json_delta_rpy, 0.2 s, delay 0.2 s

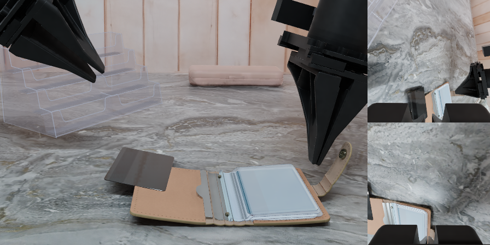R 214 -170 38, -5 27 -96, 3 -96 -27, 1. L 266 37 101, 27 -73 -63, -17 -68 71, 11. Camera -190 -52 187, 96 0 -29, 0 -100 0

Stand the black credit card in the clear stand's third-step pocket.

{"right": {"grip": 0.04}, "left": {"position": {"x": -3.4, "y": -0.1, "z": -16.6}, "rotation": {"roll": -3.1, "pitch": 0.8, "yaw": 1.4}, "grip": 0.24}}
